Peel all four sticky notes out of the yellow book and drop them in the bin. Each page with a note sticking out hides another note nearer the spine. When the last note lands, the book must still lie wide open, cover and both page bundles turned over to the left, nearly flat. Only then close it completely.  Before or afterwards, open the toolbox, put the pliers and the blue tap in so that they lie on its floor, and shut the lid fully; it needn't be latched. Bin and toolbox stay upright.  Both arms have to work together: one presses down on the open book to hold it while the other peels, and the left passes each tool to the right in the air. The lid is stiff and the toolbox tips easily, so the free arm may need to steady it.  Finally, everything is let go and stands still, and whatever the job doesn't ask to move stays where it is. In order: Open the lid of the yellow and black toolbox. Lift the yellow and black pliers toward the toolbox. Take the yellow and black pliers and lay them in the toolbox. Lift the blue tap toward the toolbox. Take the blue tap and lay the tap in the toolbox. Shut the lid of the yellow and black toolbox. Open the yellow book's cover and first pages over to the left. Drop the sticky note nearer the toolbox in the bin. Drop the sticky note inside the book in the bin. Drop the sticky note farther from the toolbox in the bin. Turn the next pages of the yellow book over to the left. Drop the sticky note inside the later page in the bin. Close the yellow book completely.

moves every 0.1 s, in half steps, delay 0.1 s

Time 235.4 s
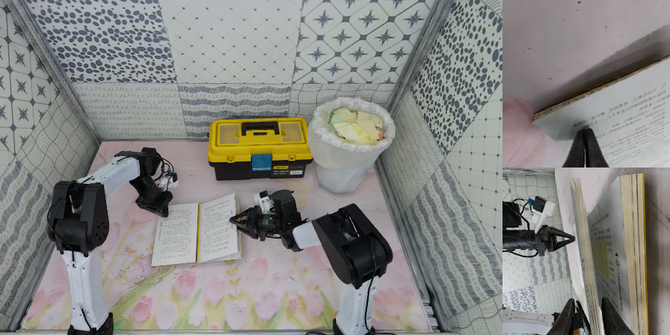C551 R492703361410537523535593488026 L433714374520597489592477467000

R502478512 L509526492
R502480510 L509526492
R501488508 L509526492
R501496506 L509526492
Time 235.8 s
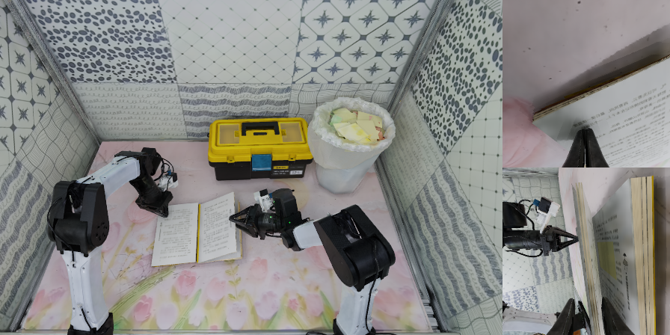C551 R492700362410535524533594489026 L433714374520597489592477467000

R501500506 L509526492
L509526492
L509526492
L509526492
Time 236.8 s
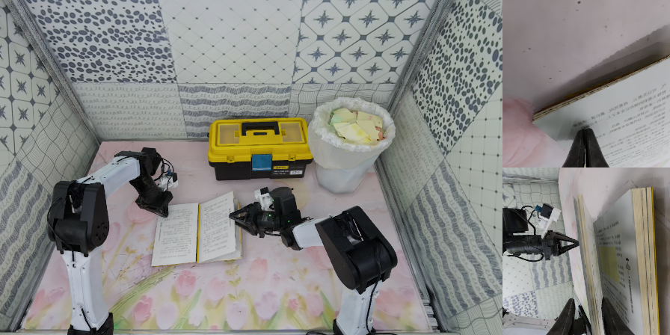C551 R491698363412537528535593488026 L433714374520597489592477467000

R452458495501520482500 L497498494498502498500
R455468496498524478500 L487470496499502496500
R471488497494520481500 L485468497
R473494497496520478500 L464456501
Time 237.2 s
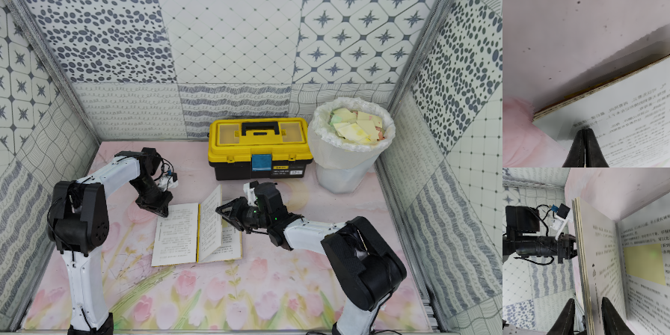C551 R482688362416541536540591490026 L433714374520597488592477467000

R469496496495522474500 L438446507
R471496495496516478500 L443448513505502495500
R462488493498512478500 L437450512506502497500
R464494494497510474500 L434454506504506497500
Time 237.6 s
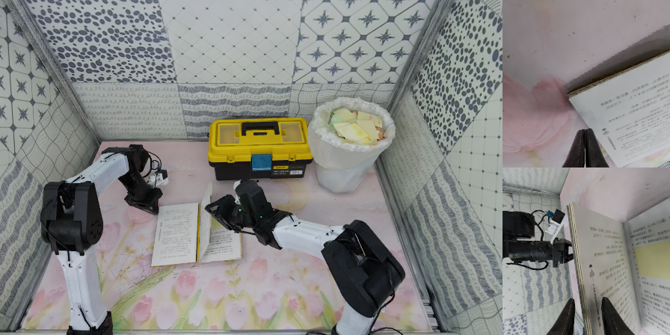C551 R475685362423548542547587487026 L425711375521597488592477469000

R471502495498508476500 L447456508504506497500
R458510492497504472500 L463464507504504497500
R453532488493504465500 L486476501
R439544487494504458500 L500482498500506498500
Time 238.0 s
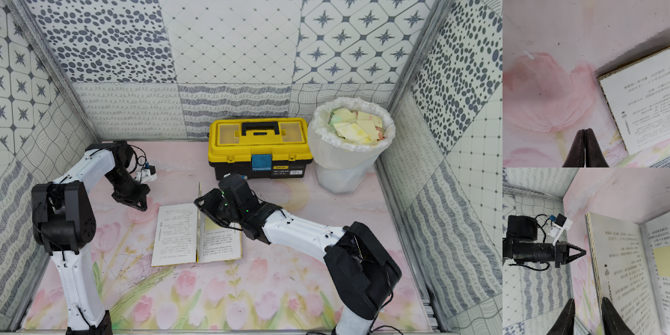C551 R468677362427551545552585488026 L417708376521597489592476469000

R430550485495502454500 L500480500
R432564484495504452500 L500478502
R435576488495504452500 L501476504
R455580488494506456500 L501480504
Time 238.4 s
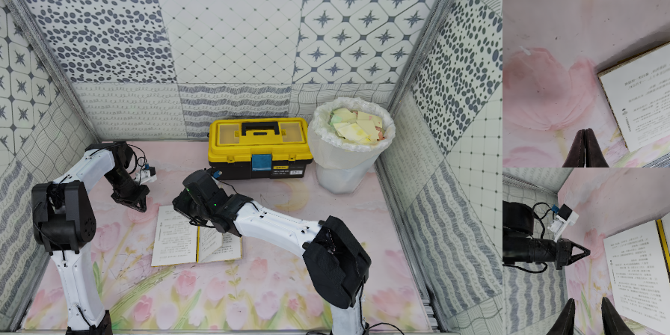C551 R453676361435560546563577489026 L417708375522597488591476467000

R459588485496506458500 L502486502
R457592486497506460500 L502490500
R451590487497504464500 L502490502
R451602487497504464500 L500492502
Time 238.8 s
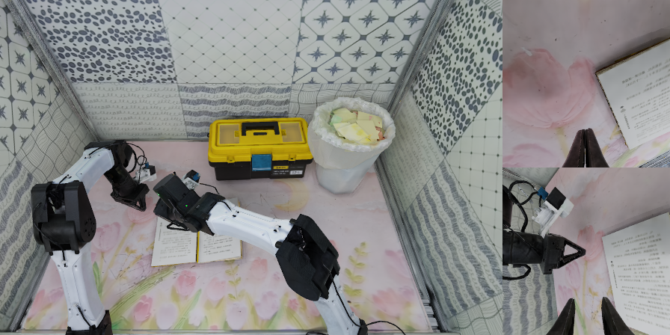C551 R443681361444568547573568489026 L417706375522597487591475466000

R457612486497506462500 L501492504
R463612489497506464500 L501492504
R512582488498504470500 L503492504
R561550487497502474500 L503494504
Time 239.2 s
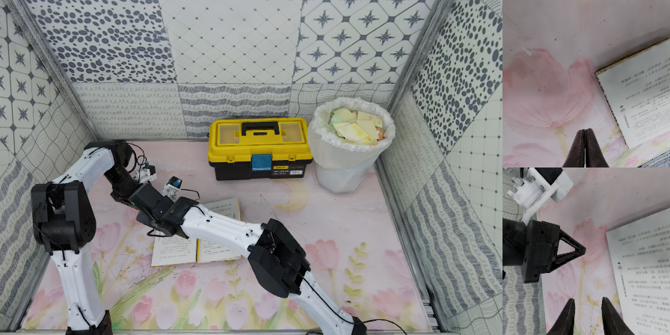C551 R433690360451573548579560489026 L417706376522597488591475466000

R594518491498502480500 L500494502
R575486498502500489500 L500494502
R569460510509486494507 L500496502
R567464510511468492507 L500496502
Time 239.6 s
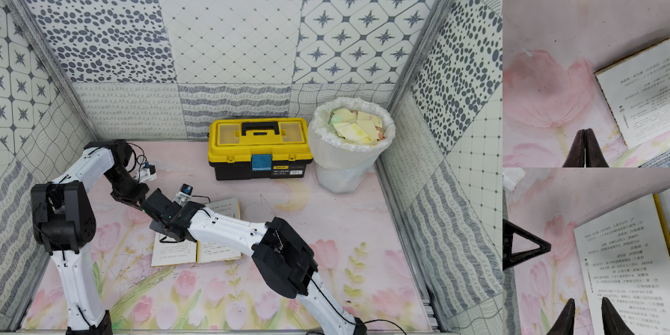C551 R444695358459579546585552487027 L417706376522597488591475466000

R565494502511454484508
R553508502511446482505
R534516498511440482506
R527520491511436482500
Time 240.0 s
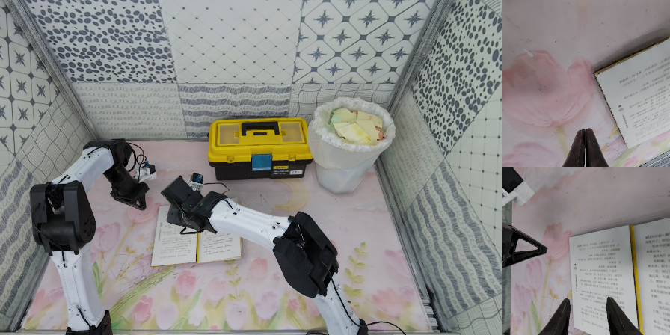C551 R455691362456579544588547504036 L417705376522597488591475466000

R524518487511436482506
R526514489511436482500
R529512491511436482506
R534516487510436480500
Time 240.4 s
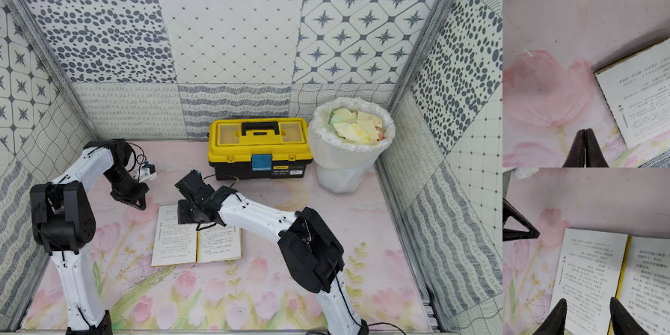C551 R459693364452580535587539530043 L417705376522597488591475466000

R536518483508436480506
R537520481508436478500
R537518481506436479506
R535518481506436479500
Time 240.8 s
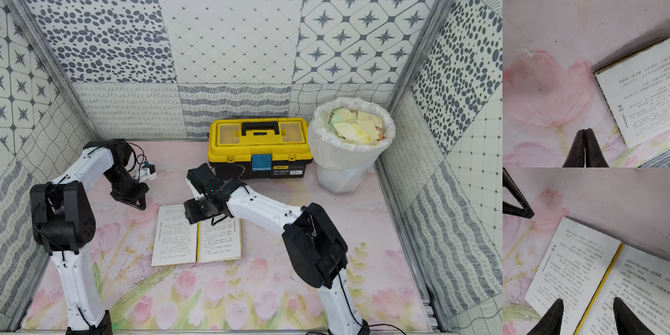C551 R464695366451583527579529554050 L417705376522597488591475466000

R532516484507436480505
R532522484507436480500
R533532482504436479506
R535542481502436477500
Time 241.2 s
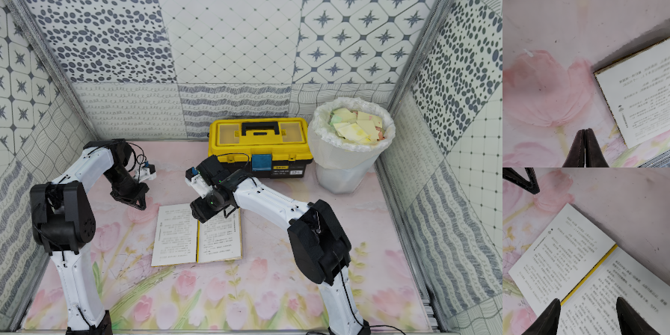C551 R469693367451585521563518575056 L417705376522597488591475466000

R535548481500436476506
R537556481499436474500
R541558478497436472506
R540556476497436472500
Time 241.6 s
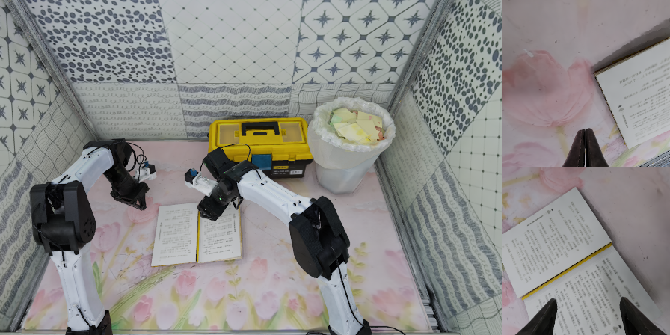C551 R474694370454588515542507590063 L417705376522597489591475466000

R530548474494452479500
R529548472492454481500
R527548473490458481500
R526546477490460481500
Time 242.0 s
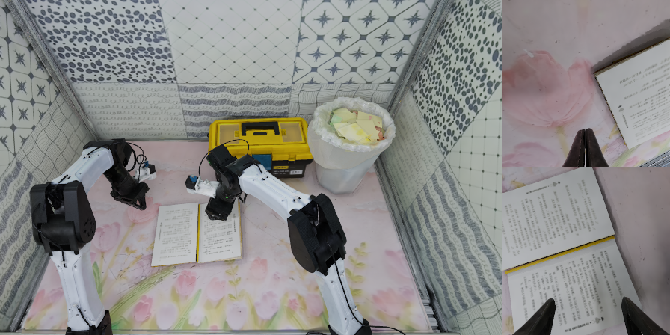C551 R478695370460591509521499598066 L417705376522597489591475466000

R522546476489470486500
R523546473489472486507
R524546475489472484507
R526546477489470484500
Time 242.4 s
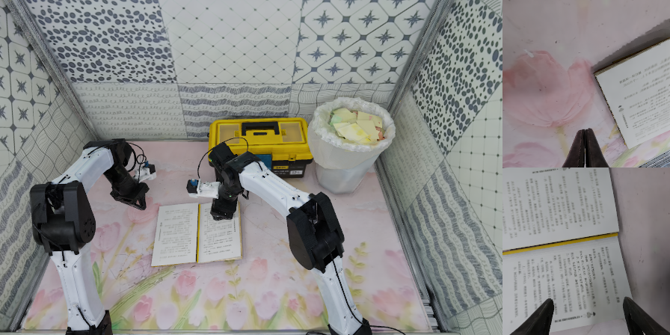C551 R480696371462592506507496600071 L417705376522597489591475466000

R527546481490470481500
R524544477489478484500
R518542476487484486500
R514542475486490488500
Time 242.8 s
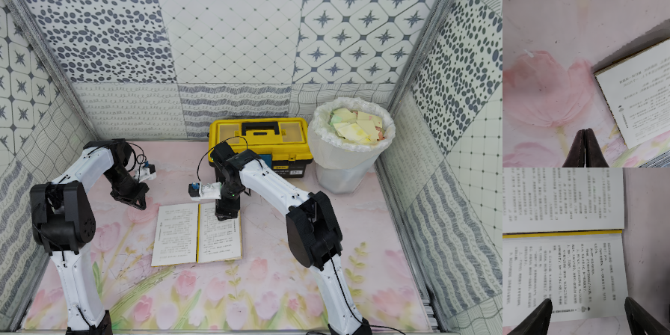C551 R482697371465594504496494600072 L417705376522597489591475466000

R512540477486494490500
R510540478486496490500
R510540478484498491500
R510536480486498490500
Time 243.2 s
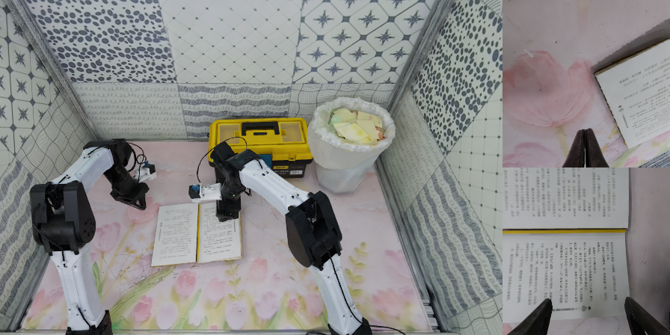C551 R483698370467594503493495600072 L417705376522597489591475466000

R507524484489498494500
R502506491
R497494496
R496494499
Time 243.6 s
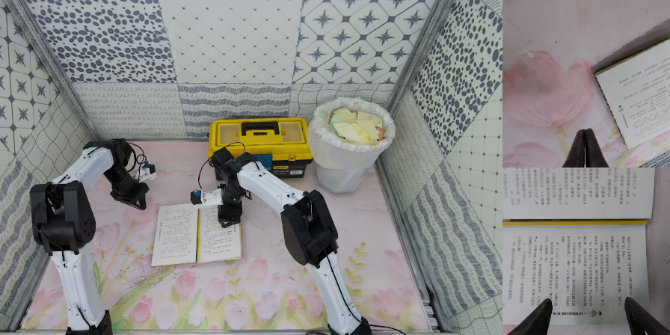C551 R484702368471596497492501600072 L417705376522597489591475466000

R496496499
R496498499
R496498499
R496498499
hold
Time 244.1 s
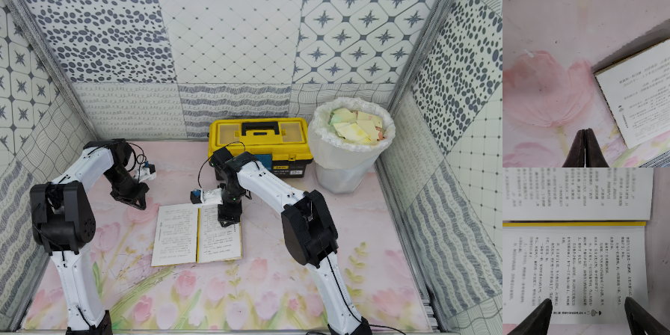C551 R484702368470595497492501600072 L417705376522597489591475466000

R510490498493510507492 L530508496
R524484496486522513492 L558514495
R526484495484524513495 L562516493
R533472494483530517491 L573524488
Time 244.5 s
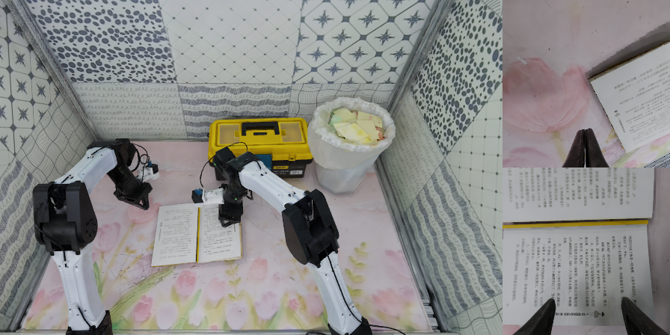C551 R486703368468595493496506600066 L421706376522597489591476465000

R529452493482534522491 L573526488
R519450490488526521495 L553522492500494500500
R517450495486530523493 L544530494500494500500
R517456493482532524493 L538538495500494500500
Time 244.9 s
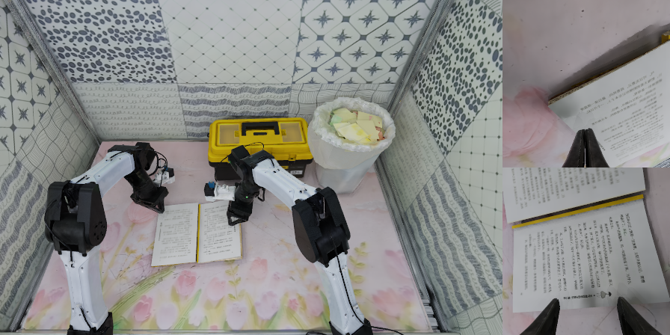C551 R491701367461591489510516598056 L432710375521597489590476464000

R516464489476538525493 L522548488496494503500
R515466493474542525500 L507556484493496505500
R507466495475542527500 L499546486491496504500
R501466496475542529500 L494538489493498503500
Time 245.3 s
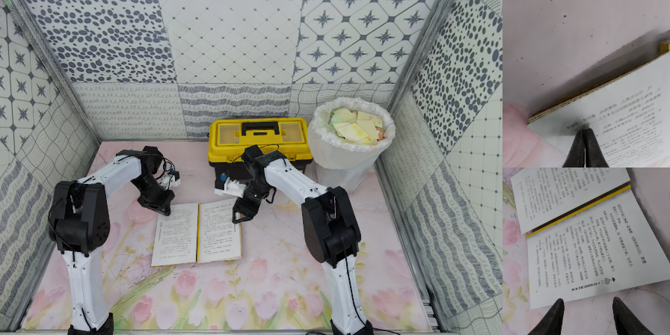C551 R495700366450586486526530592048 L435713375521597490591477465000

R499466496475542529500 L493534487491498504500
R500466498475544529500 L495534485491498504500
R500466500477544529494 L495534483489498504500
R500466500477544529494 L495534483489498504500
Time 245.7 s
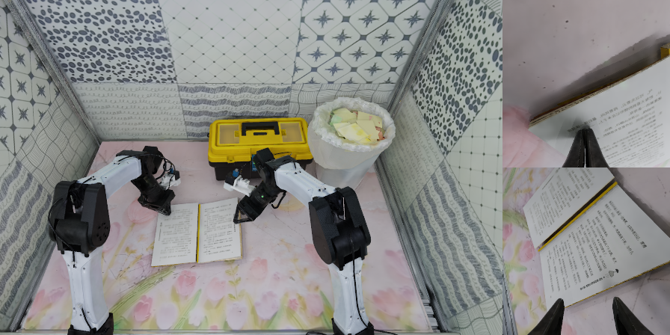C551 R497700364439577485540547579047 L435714376521597491591477465000

R500464502477542529494 L495530483491498504500
R501464504477542531500 L495528485491500504500
R503466506477544531500 L495528485491500504500
R505466505477544531500 L495528485491500504500
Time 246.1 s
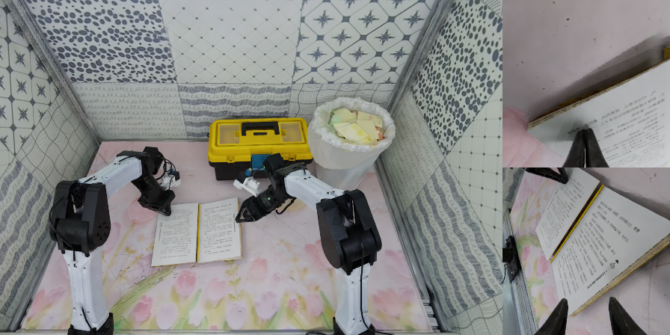C551 R499699363428568488549563560040 L435714376521597490591477466000

R505466505479544530495 L495528485491500504500
R504464509479542530495 L495528485491500504500
R506466509479542530494 L495528485491500504500
R507466513481542530500 L495528485491500504500
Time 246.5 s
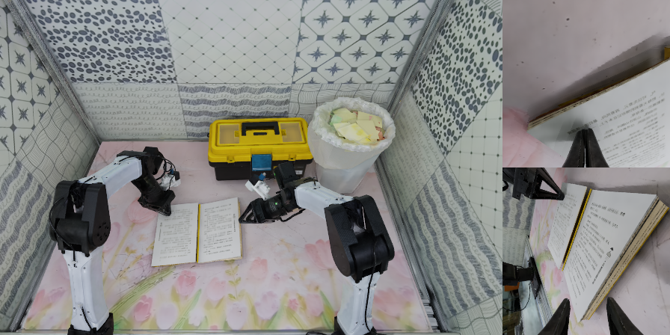C551 R501699361419559495553576538035 L435714376521597490591477466000

R510468510481544530495 L495528485491500504500
R510466512481544530500 L493528485491500504500
R513466514484544532495 L495528485491500504500
R513468516484544532500 L495528485491500504500
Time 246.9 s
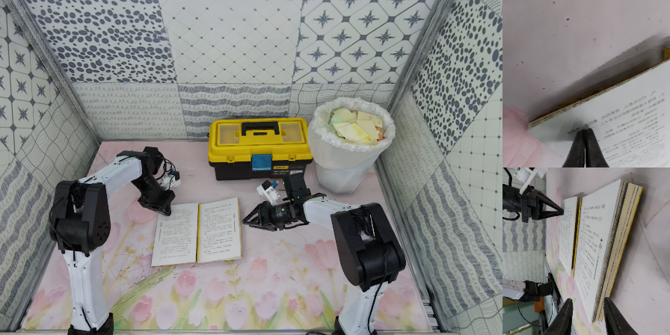C551 R504700360414550505550585514029 L435714376521597490591477466000

R515472515485544531494 L495528485491500504500
R517472515485544531495 L493528485491500504500
R506474519496532523500 L495528485491500504500
R496476523505522517500 L495528485491500504500
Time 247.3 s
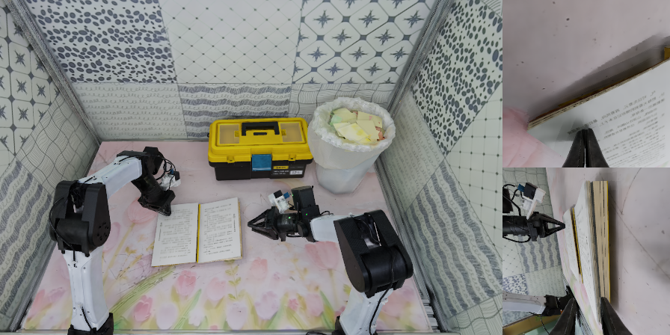C551 R506703358411542516541591490023 L435714376521597490591477466000

R489476527512514512500 L495528485491500504500
R490490520512510508500 L495528485491500504500
R490506512509508502500 L495528485491500504500
R491516508506508501500 L495528485491500504500
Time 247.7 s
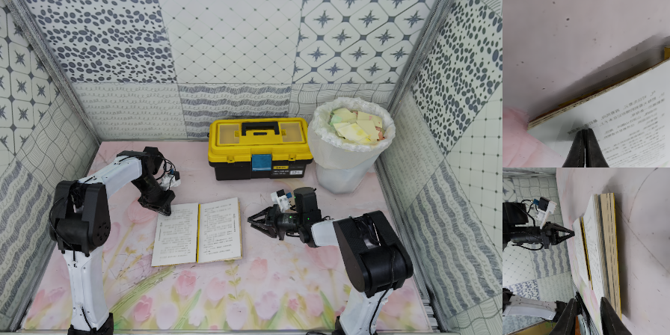C551 R506700360409536521534593488023 L435714376521597490591477466000

R493518505506508499500 L493528485491500504500
R495514507506508501500 L495528485491500504500
R495506507508506500500 L495528485491500504500
R497502507508506499500 L495528485491500504500
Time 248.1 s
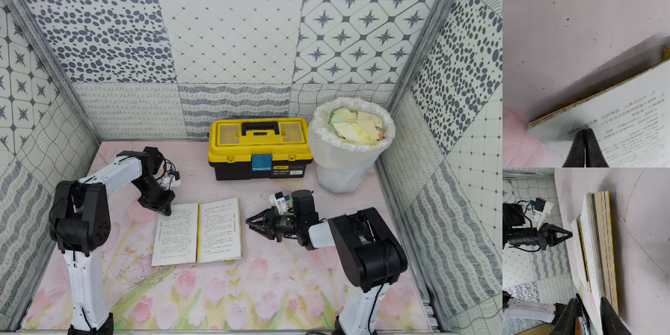C551 R504703360409536522533593487023 L435714376521597490591477466000

R499500506508506499500 L493528485491500504500
R501500506508506499500 L495528485491500504500
R501500506508506499500 L495528485491500504500
R501500504506506499500 L495528485491500504500
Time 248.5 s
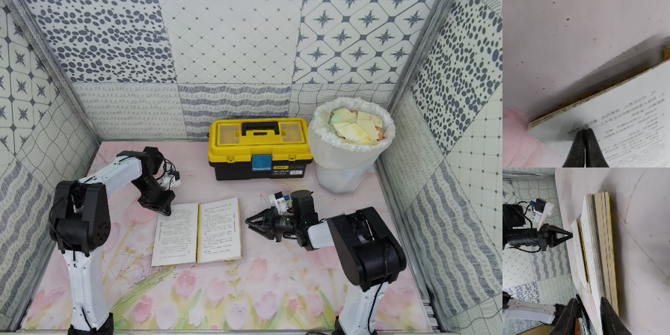C551 R504703360409535523533593487023 L435714376521597490591477466000

R501500504506504499500 L495528485491500504500
R501498504 L495528485491500504500
R501496504 L495528485491500504500
L495528485491500504500
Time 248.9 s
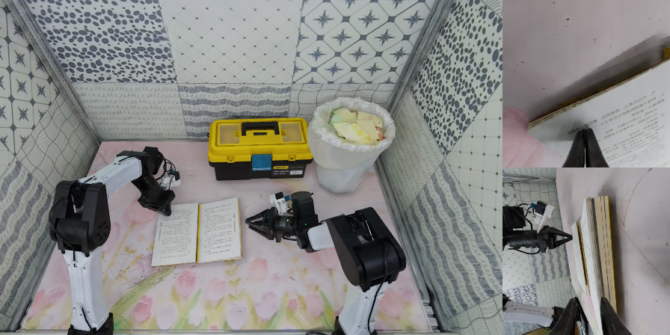C551 R504703361410535525534593489023 L435714376521597490591477466000

L495528485491500504500
L493528485491500504500
L495528485491500504500
R482516503 L495528485491500504500
R465534507 L495528485491500504500
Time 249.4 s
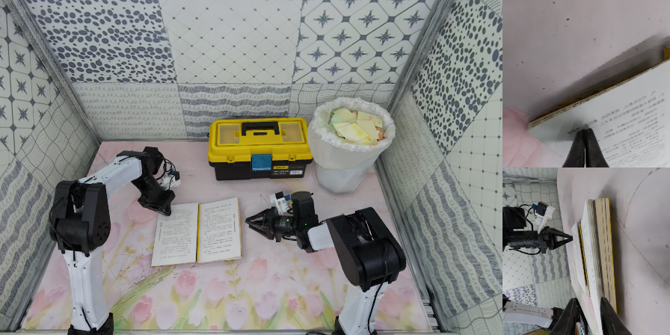C551 R504703361410535526534594489023 L435714376521597490591477466000

R465534509 L495528485491500504500
R478522512 L493528485491500504500
R490494520504504501500 L495528485491500504500
R490486522507502503500 L495528485491500504500
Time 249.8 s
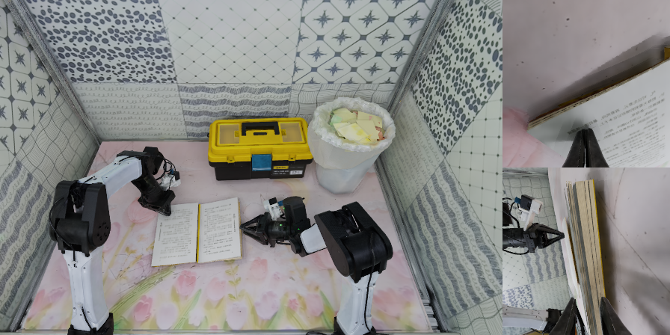C551 R500709359410537523535593487023 L435714376521597490591477466000

R486490521 L495528485491500504500
R479492518 L495528485491500504500
R477496517 L493528485491500504500
R476500515 L495528485491500504500
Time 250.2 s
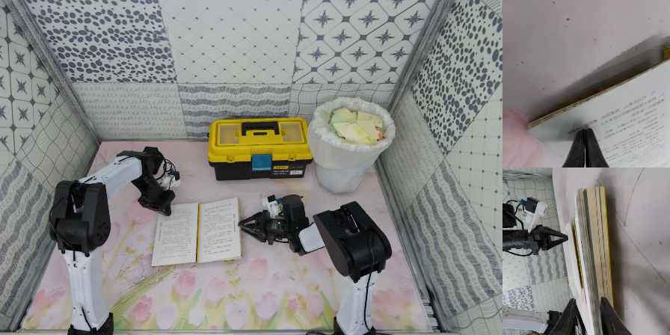C551 R498708361410536524534593489023 L435714376521597490591477466000

R481500516 L495528485491500504500
R479498516 L495528485491500504500
R480494514 L495528485491500504500
R482494512 L495528485491500504500
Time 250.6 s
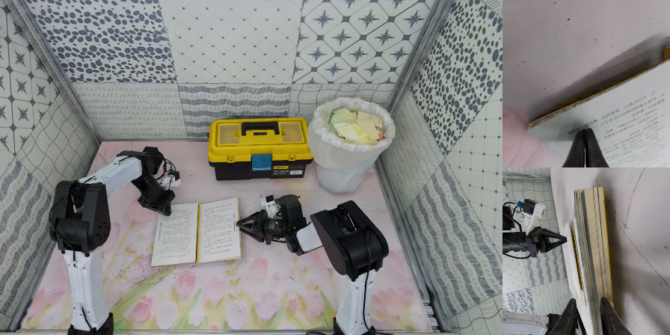C551 R497709362410537525534593487023 L435714376521597491591477466000

R481494510 L495528485491500504500
R483494509 L495528485491500504500
R481488510 L495528485491500504500
R483484505 L497528484491500504500
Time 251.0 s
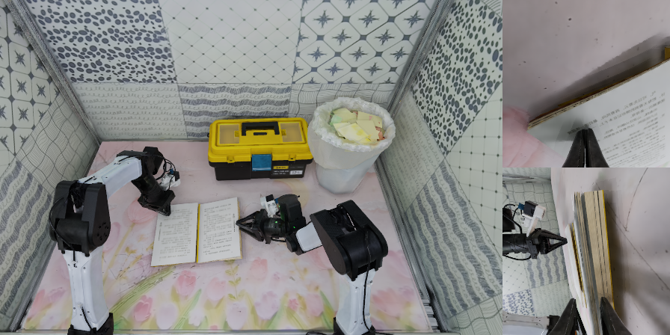C551 R497709362411537526534593487023 L435714376521597491591477466000

R480474504 L497528484491500504500
R480464502 L497526484490500502500
R474450503 L497528484490500502500
R469436500505496503500 L497528484490500502500
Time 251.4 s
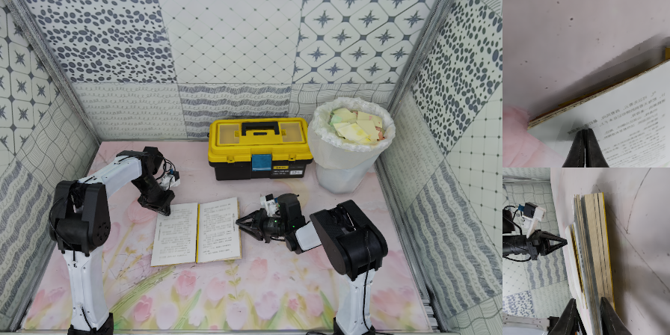C551 R496708363411538526535593486023 L435714376521597491591477466000

R471436499507494505500 L499528484490500502500
R484448503507496505500 L499528484490500502500
R501472506 L497528482490500502500
R505484505 L497528484490500502500
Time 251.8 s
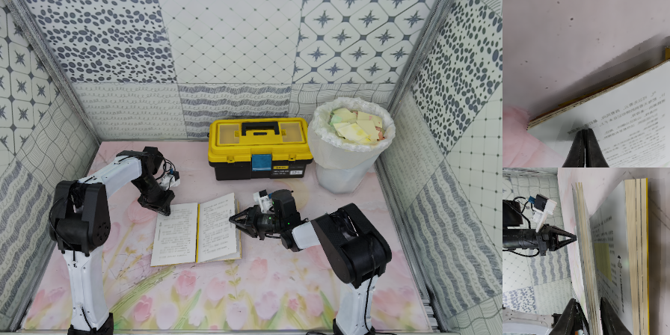C551 R492702362410536524534593490023 L435714376521597491591477466000

R505484507 L499528484490500502500
R505484507 L499528484490500502500
R503482506 L497528484490500502500
R503482506 L497528484490500502500
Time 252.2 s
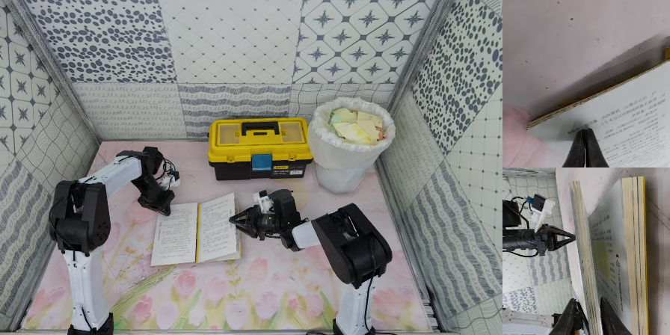C551 R492702362410536524535593489023 L435714376521597491591477466000

R503486506 L497528484490500502500
R503494504 L499528484490500502500
L499528484490500502500
L497528484490500502500
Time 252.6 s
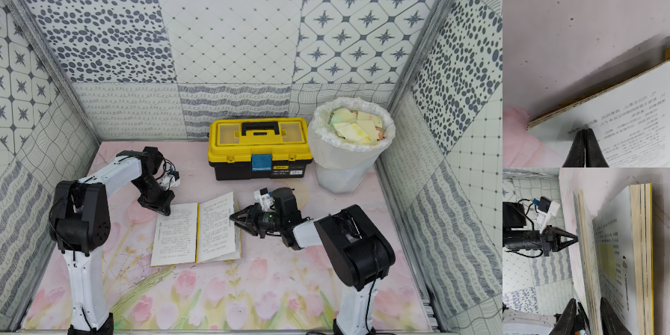C551 R492700363410536525534593489023 L435714376521597491591477466000

L497528484490500502500
R494496503499508496505 L499528484490500502500
R490492510499516492505 L499528484490500502500
R482482512498520490508 L499528484490500502500
R475474509500522490506 L497528484490500502500
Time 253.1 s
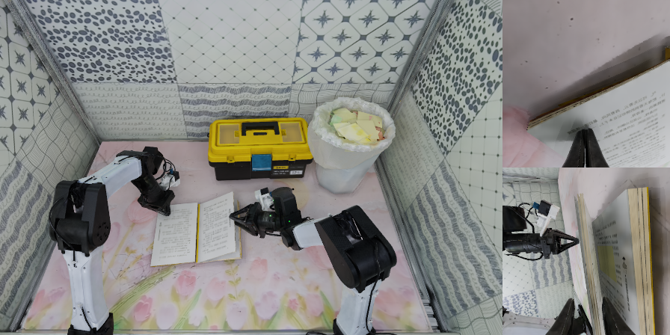C551 R492699363411537528535593488028 L435714376521597491591477466000

R471472507500522490500 L499528484490500502500
R471472507500524490500 L499528484490500502500
R469476506498526488500 L497528484490500502500
R467476506498526488500 L497528484490500502500
